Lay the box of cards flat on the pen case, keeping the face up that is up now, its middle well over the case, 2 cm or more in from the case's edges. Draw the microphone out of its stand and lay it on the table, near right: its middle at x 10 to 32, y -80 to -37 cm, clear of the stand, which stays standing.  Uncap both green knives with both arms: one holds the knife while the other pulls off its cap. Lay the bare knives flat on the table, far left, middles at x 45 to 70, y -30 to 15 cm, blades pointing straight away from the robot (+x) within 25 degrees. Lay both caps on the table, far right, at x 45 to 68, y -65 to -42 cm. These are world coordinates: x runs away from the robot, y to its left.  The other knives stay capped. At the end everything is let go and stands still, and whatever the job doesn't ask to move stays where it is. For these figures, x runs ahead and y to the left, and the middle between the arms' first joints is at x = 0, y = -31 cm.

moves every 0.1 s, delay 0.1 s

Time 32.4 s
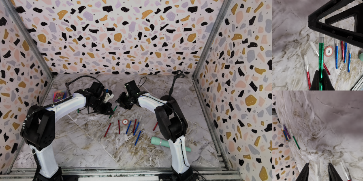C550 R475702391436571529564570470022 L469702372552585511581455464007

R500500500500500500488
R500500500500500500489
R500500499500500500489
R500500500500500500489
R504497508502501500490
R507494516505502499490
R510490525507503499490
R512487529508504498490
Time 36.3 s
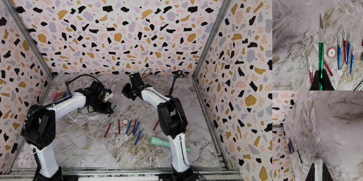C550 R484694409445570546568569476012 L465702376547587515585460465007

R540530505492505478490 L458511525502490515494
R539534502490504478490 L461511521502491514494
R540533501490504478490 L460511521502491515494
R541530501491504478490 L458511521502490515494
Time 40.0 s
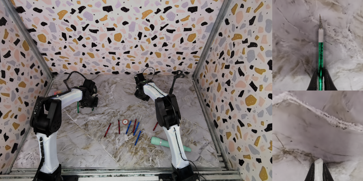C550 R516720415501593536590515459025 L432720398503595531599500490029

hold
hold
hold
R496476498 L499480499
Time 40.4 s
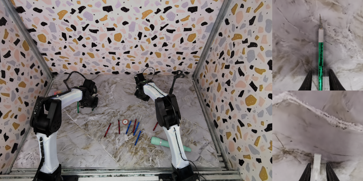C550 R516720415501593536590515459025 L432720398503595531599500490029

R493454496 L497460499
R483449489501498508500 L484454495500495500505
R474453482501497516500 L471454492501489500505
R475467478500497516500 L471464489501489500500
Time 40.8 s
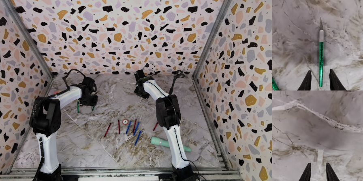C550 R515712414497594535589518459025 L429713398502595530600500493033

R469471477501496519505 L465472487501487500506
R466472480503496520505 L467480485501487500506
R465472481503496520500 L466485483500486500500
R470470492505497517500 L475484488501490500500
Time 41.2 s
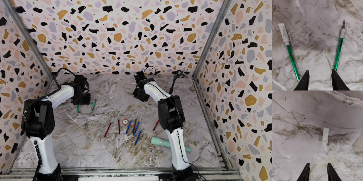C550 R508710404483594529587528460030 L418710395498596529600500507038

R473469496506497516500 L480483491502491500506
R476471496506498514500 L483483491502493500506
R478473493505498513500 L483484490502493500500
R478472495506498512500 L483484491502493501500
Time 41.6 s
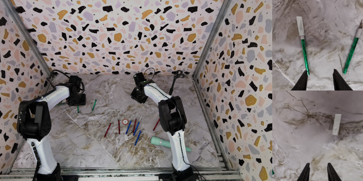C550 R503709402473592529585537461030 L413709393495596529599500515044

R480472497506498512500 L485484492502494501500
R483473498506498511500 L488485493502495501500
R484473498506498510500 L489485492502496500500
R484473498506498510500 L489485492502496500500
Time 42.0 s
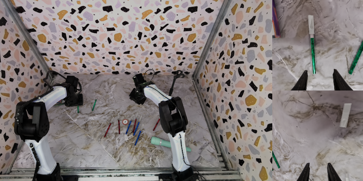C550 R500708400468590529583542462030 L409708392493596529598501520044

R484473497506498509500 L489485493502496500500
R486474499506498508500 L491485494502497500500
R488475500506499507500 L494486495
R490476502505499506500 L496486495
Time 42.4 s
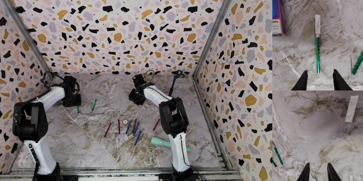C550 R498707399464589529581545463030 L407708392493596529597501523044

R492476502505499506500 L498486495
R492476502505499505500 L498486495
R492476502505499505500 L498486495
R493478502505499504500 L498487496
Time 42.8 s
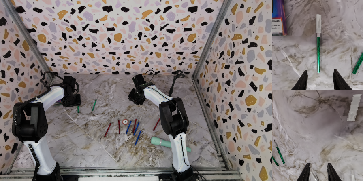C550 R497705399462587530580547463030 L407706391493595529597500524044

R495485502504499503500 L498493497
R497494502 L499499498
L500503498
R500504500 L500503499
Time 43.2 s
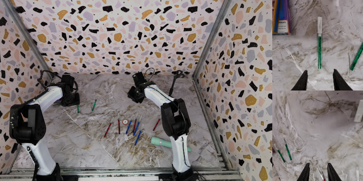C550 R496700399459585534579551466030 L406704391492595530597500524044

R501504500 L500502500
R501504500
R501504500
R501504500
R501504499
R501504500
R501504500
R501504499
R501503499
R501503499
R500502500
R500502500
R500502500
R500502500
R500502500
L500514504500500500486
R500502500 L499524507500500500486
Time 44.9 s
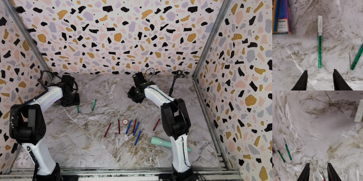C550 R496700399459585534579551466030 L406704391492595530597500524038

L499532509500501500492
R500502500 L499530507
L499524506
L500518506
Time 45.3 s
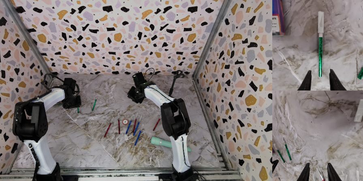C550 R496701399459585533579551466030 L406713392492595529597501525031

L500517505
L500517503
L500516502
L500514502
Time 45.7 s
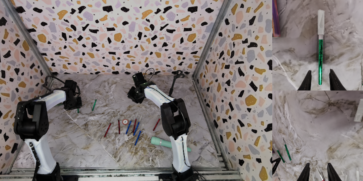C550 R496701399459585533579551466030 L406716392492595530597500525031

L501514502
L501515501
L501513500
L501510500
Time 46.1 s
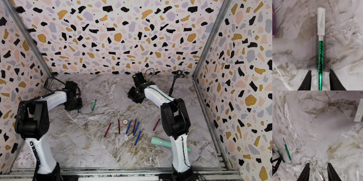C550 R496701399459585533579551466030 L406719393492595531597500525031

L501507501
L501506500
L500506499
L500504499
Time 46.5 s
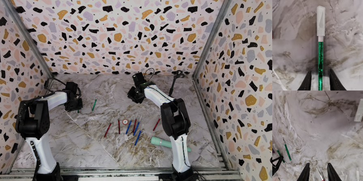C550 R496701399459585533579551466030 L406720393492595531597500524031

L500502499
L500502499
L500502499
L501502499
